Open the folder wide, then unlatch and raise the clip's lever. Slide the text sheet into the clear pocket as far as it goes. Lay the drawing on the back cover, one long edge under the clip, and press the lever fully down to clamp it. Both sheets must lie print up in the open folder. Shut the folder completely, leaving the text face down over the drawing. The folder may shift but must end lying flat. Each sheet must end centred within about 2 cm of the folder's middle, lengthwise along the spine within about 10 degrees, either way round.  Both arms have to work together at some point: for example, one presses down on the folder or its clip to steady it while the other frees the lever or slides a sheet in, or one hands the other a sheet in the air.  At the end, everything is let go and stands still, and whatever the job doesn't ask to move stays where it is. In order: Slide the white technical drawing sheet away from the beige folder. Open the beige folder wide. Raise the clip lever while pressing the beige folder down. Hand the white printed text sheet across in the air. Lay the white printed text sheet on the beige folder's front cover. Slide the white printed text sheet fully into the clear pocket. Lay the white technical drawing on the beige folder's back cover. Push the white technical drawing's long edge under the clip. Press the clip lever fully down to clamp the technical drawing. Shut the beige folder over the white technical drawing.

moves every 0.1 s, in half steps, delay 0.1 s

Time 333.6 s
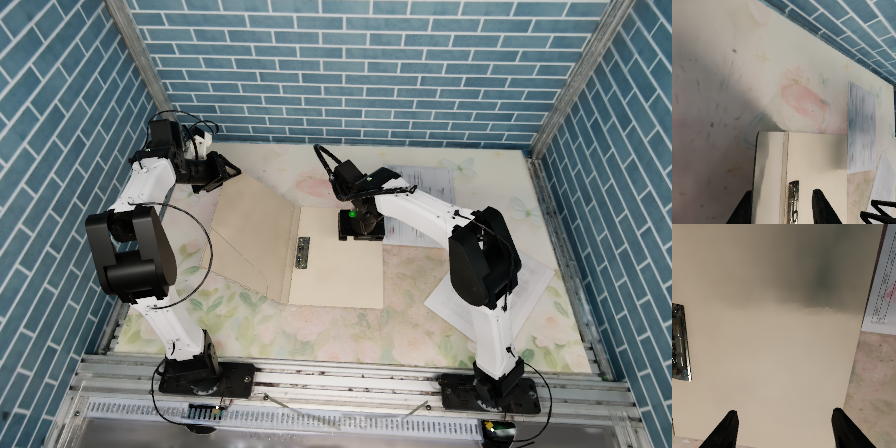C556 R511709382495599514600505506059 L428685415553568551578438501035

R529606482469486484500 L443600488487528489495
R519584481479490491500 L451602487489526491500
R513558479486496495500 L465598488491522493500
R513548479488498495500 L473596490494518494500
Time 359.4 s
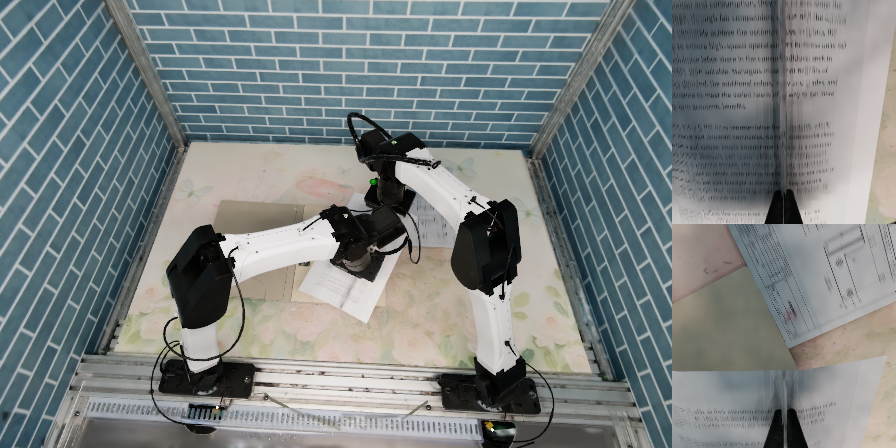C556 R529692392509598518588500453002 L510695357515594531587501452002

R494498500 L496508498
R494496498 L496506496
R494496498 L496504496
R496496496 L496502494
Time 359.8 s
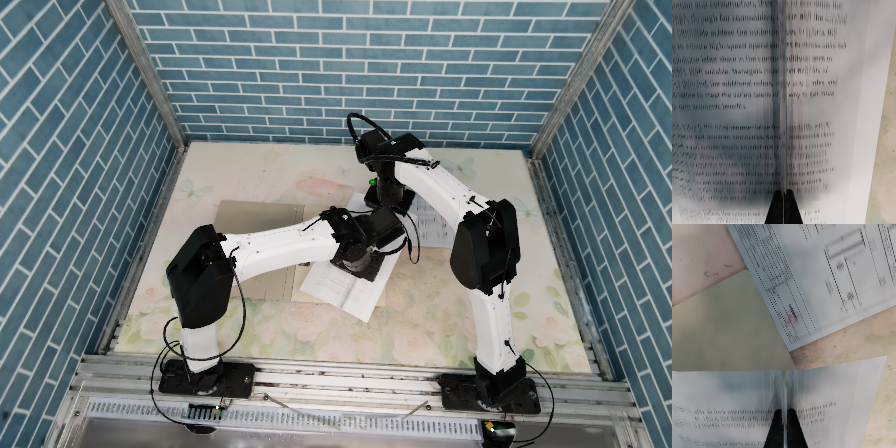C556 R529692393510598518588500453002 L510696358516594531588501452002

R496496496 L498502494
R496492496500500504540 L498502494
R496490496500500504540 L498502494
R514474499504502496534 L498498496
R534456502509504489509 L502492502
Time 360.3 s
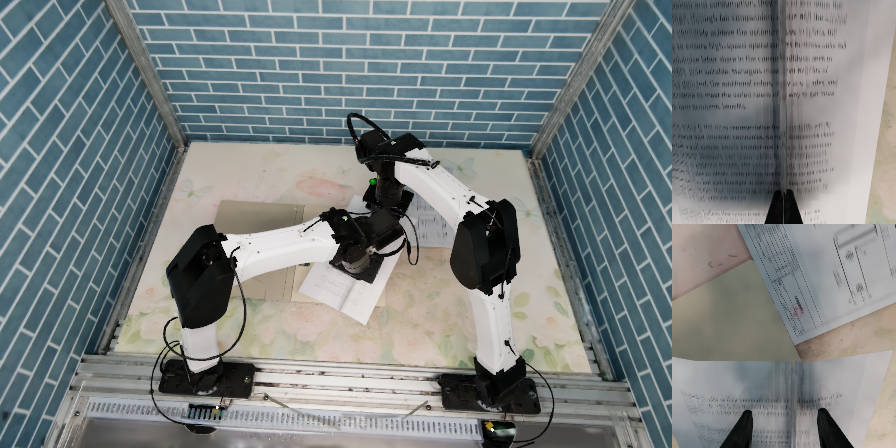C556 R527692392506598516588503453043 L510697357516594529587501451002

R548442503515504483505 L460484535498488502499
R560436500517506479500 L421476568496478502499
R574446491517504479514 L388472594494470502499
R585462482513504481514 L376466597496472500499
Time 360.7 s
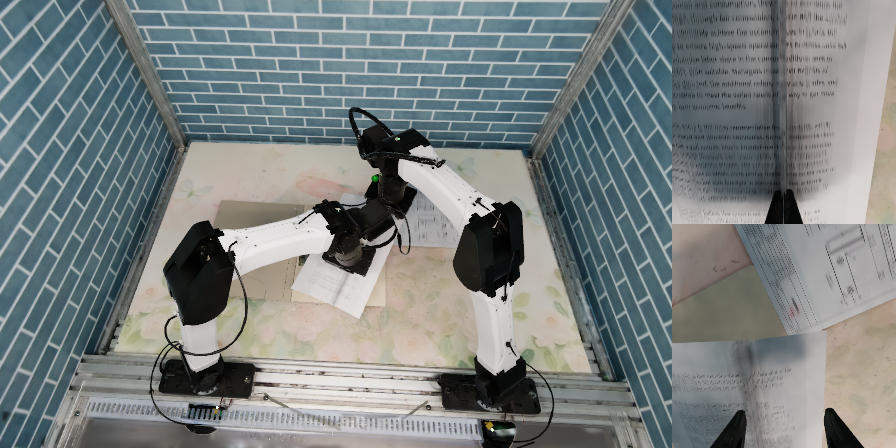C556 R529687391507598519588503453053 L502698363511595528591502458002

R598482473509502483522 L378470585496480498499
R599494477507502485515 L379478577498486498499
R593498479509498485521 L377488575496488500499
R587498482509496487514 L377494575496488500499
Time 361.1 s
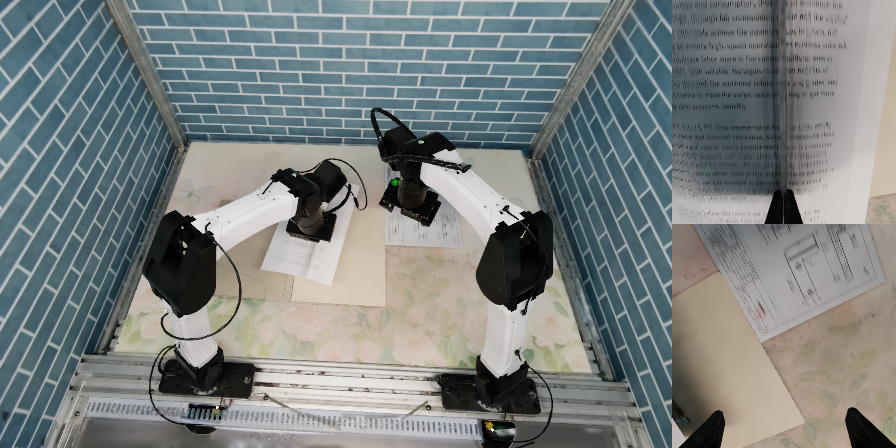C556 R542685385509598519587502450084 L478695381506597526597501475002

R564496492509496487508 L381494576496490500499
R542494503509496487500 L383494580496490500499
R538516525503488490500 L388496588496492500499
R547542537495480490500 L390500592496490500499
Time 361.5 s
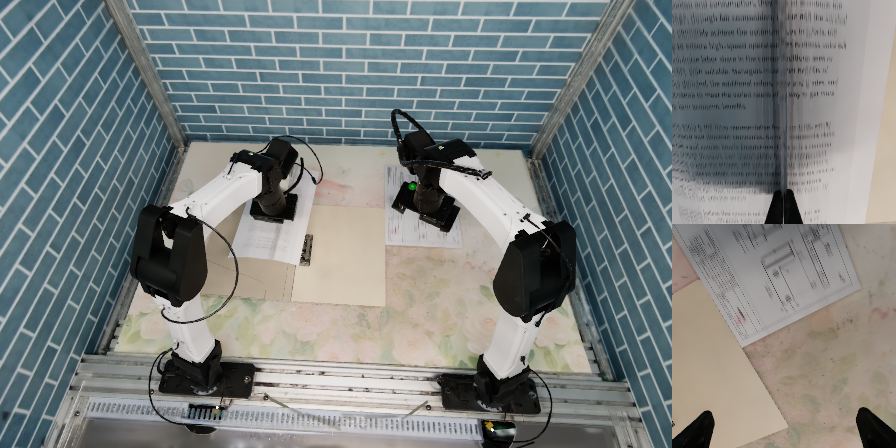C556 R547684383509597521587503451091 L459695392503597523599501485002

R555564548489474493500 L413520576496494500499
R558582552483468493500 L434538563496496500499
R550588553484464495500 L473566542
R546580553486462497500 L503582536498504498499
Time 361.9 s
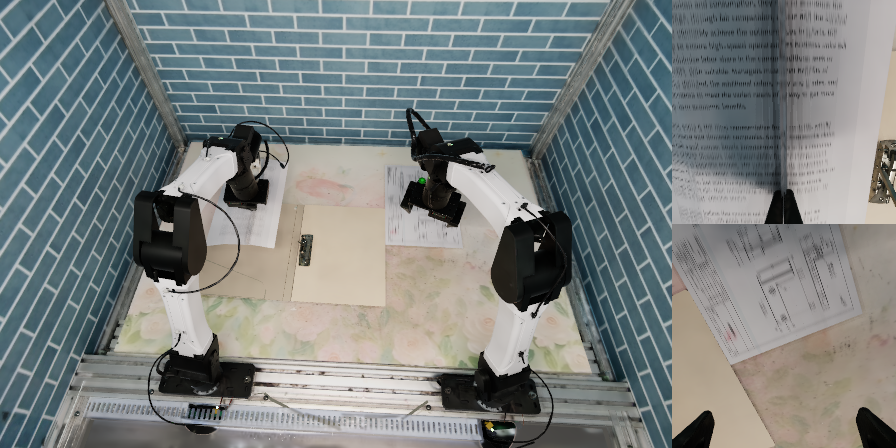C556 R554692389506598516591501458091 L442700403500598519600502493002

R544570557488460497500 L520594533
R544566559488460499500 L524608526500502500499
R546570557488460499500 L522590523
R548574549484462499500 L517564521
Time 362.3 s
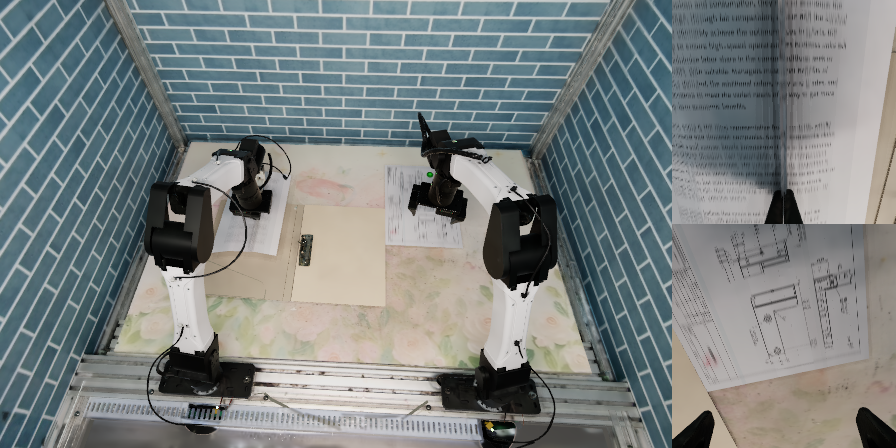C556 R559703398502600510596501473091 L443715406500599515600501491002

R549576547484462497500 L511530519508500497528
R549574543482462497500 L507514512506498498528
R538554521486470497500 L505510510504498500540
R526532500488478495500 L505508508502498500530
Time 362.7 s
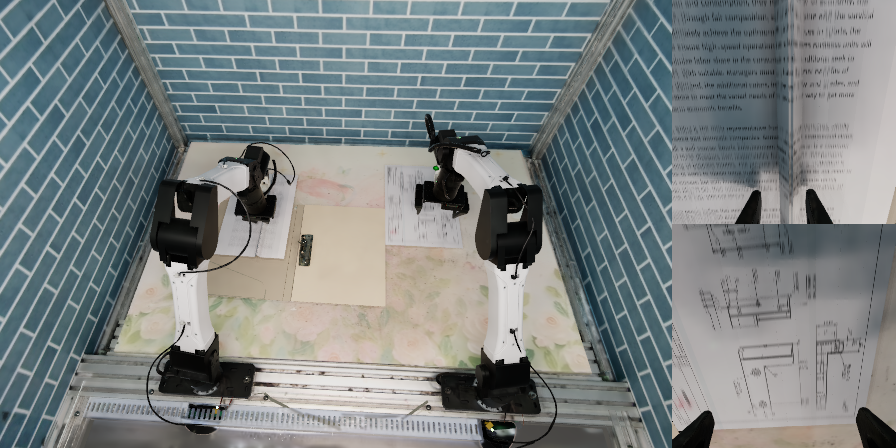C556 R565714408498600505599503487091 L444720407501599517600501490034

R517516485490486495500 L504508506502498500540
R515508487493490492500 L504508504500498500535
R515510489493494492500 L492494505490498501521
R515512489493494492500 L482480503480498501505
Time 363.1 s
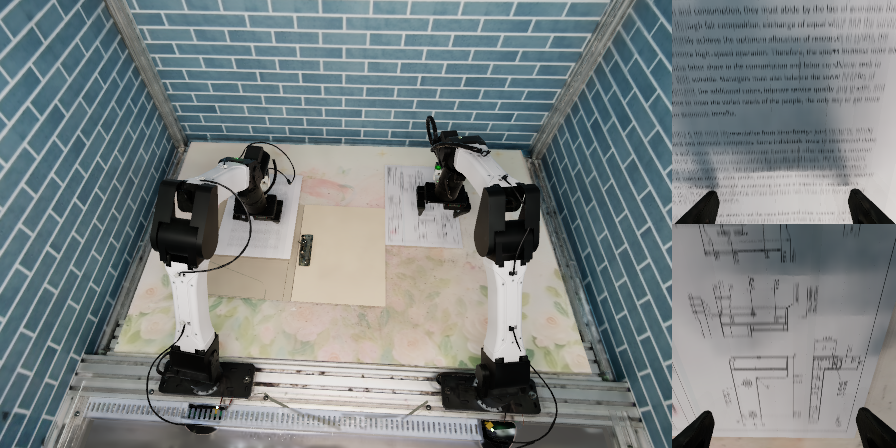C556 R566715408497600503600503493091 L444721408501599517600501491088

R515512491493496492500 L472462506472498502500
R514510493496498494500 L466448502468500502500
R510510495496500494500 L469462486472500502500
R508506497 L480480471476502502500
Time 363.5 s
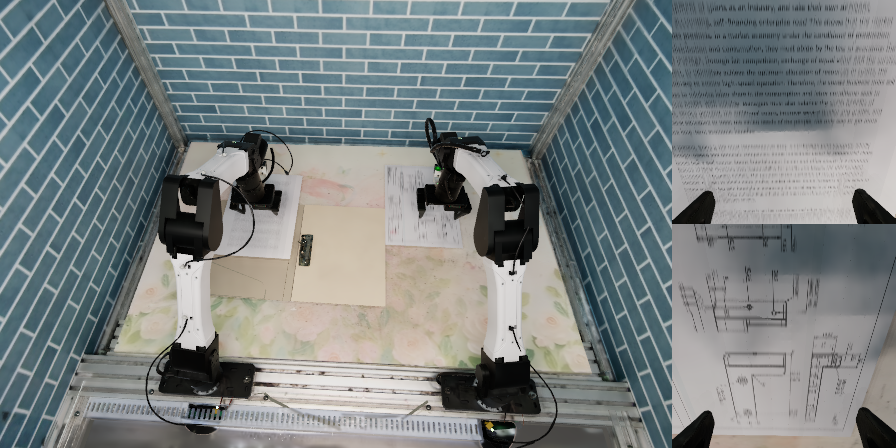C556 R566716407498600500600502495091 L442716413500599510600501492088

R506502500 L491494463482504501500
L496496474488504501500
L497494486492502501500
L497494488494502500500
